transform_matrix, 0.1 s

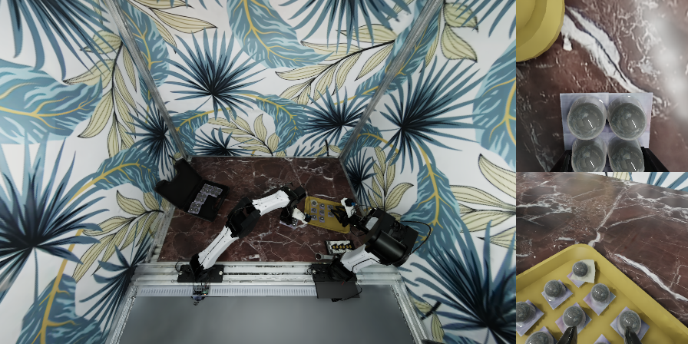R 291 -381 73, 74 51 -43, 57 -82 -1, 34. L 255 -131 20, -11 -20 -97, -91 42 2, 50. Camera -103 63 900, 62 -2 -78, -1 -100 2
right matrix: 0.362 0.566 0.741 0.291 0.235 -0.824 0.515 -0.381 0.902 -0.012 -0.431 0.073; gripper: 0.034
left matrix: -0.406 -0.907 -0.114 0.255 -0.884 0.421 -0.204 -0.131 0.234 0.018 -0.972 0.020; gripper: 0.050

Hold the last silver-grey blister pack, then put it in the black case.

right matrix: 0.362 0.566 0.740 0.291 0.234 -0.824 0.515 -0.380 0.902 -0.013 -0.431 0.073
left matrix: -0.401 -0.909 -0.112 0.257 -0.885 0.416 -0.207 -0.131 0.235 0.016 -0.972 0.031; gripper: 0.047
